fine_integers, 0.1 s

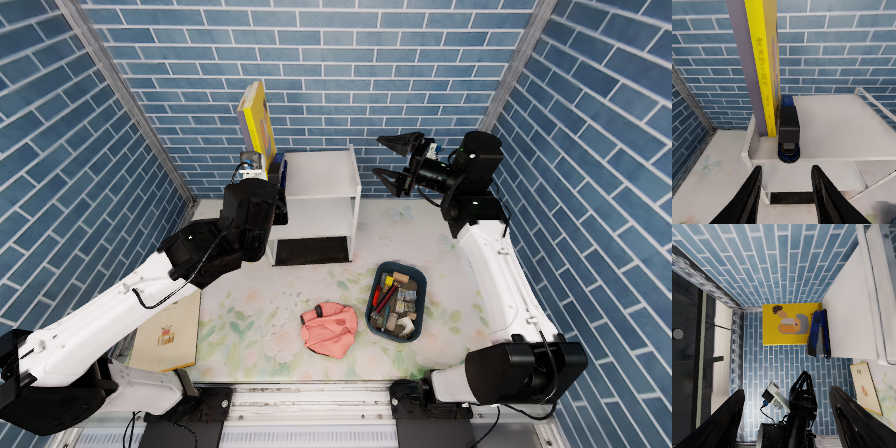R 400 -163 481, 52 85 1, -1 1 -100, 76. L 357 88 422, 97 5 -26, 5 -100 -2, 45. Camera -56 -58 802, 64 -1 -77, -1 -100 1
40046,-16254,48131,-15185,4390,-4192,7595,35694,8838,42238,-24548,-414,-18890,4532

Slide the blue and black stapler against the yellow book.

40050,-16254,48119,-15188,4387,-4195,7618,34265,8723,42622,-24509,-537,-18781,4622
